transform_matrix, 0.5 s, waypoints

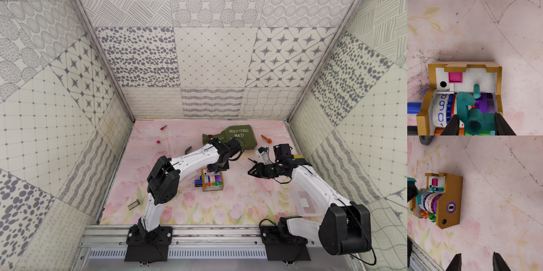R 249 -184 126, 25 60 -76, 17 -80 -58, 31. L 285 -6 115, 25 3 -97, 8 -100 -1, 35. Camera -128 62 882, 63 0 -77, 0 -100 0
right matrix: 0.954 0.165 0.249 0.249 -0.018 -0.800 0.600 -0.184 0.298 -0.577 -0.761 0.126; gripper: 0.031
left matrix: 0.964 0.082 0.251 0.285 0.076 -0.997 0.033 -0.006 0.253 -0.012 -0.967 0.115; gripper: 0.035

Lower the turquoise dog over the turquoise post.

right matrix: 0.954 0.167 0.250 0.249 -0.018 -0.800 0.600 -0.184 0.300 -0.577 -0.760 0.126; gripper: 0.030
left matrix: 0.964 0.071 0.257 0.292 0.068 -0.997 0.022 -0.012 0.258 -0.003 -0.966 0.097; gripper: 0.000
